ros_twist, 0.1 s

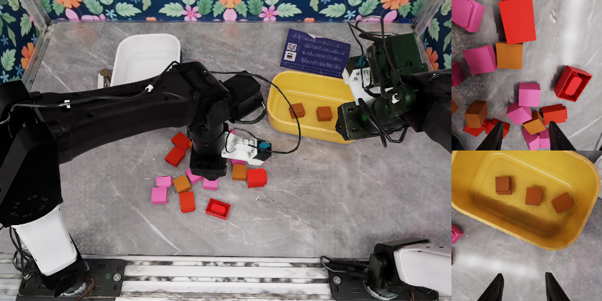R 277 -251 142, 39 8 -92, 19 -98 0, 44. L 210 31 88, 0 -2 -100, -100 5 0, 49. Camera -90 -6 701, 48 1 -88, 1 -100 -1

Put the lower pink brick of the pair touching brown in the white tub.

right_twist: {linear: {x: 0.000, y: 0.000, z: 0.000}, angular: {x: 0.00, y: 0.00, z: 0.00}}
right_gripper: {position: 0.043}
left_twist: {linear: {x: -0.006, y: 0.010, z: -0.021}, angular: {x: 0.01, y: 0.07, z: -0.01}}
left_gripper: {position: 0.050}
